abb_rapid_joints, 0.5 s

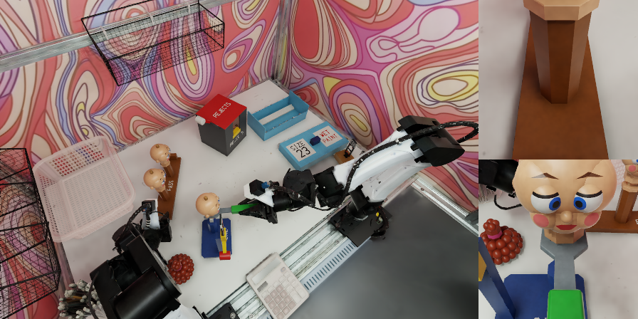R joints 65 76 30 25 6 3, 187 44 153, 50 79 -35, 85 -53 -1, 20. L joints 6 102 26 40 37 23, 373 248 31, 72 -51 -46, -57 -82 1, 36. Camera -49 218 805, 48 -33 -81, -59 -81 -1
T_ROB_R: MoveAbsJ [65.2,76.1,30.0,25.0,6.0,2.9], vmax, fine, tool0;
T_ROB_R: g_MoveTo 19.7;
T_ROB_L: MoveAbsJ [5.8,102.0,26.0,40.4,36.6,22.8], vmax, fine, tool0;
T_ROB_L: g_MoveTo 35.9;

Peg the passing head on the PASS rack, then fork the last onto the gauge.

T_ROB_R: MoveAbsJ [65.2,83.0,26.1,38.8,5.8,2.2], vmax, fine, tool0;
T_ROB_R: g_MoveTo 0.0;
T_ROB_L: g_MoveTo 0.0;
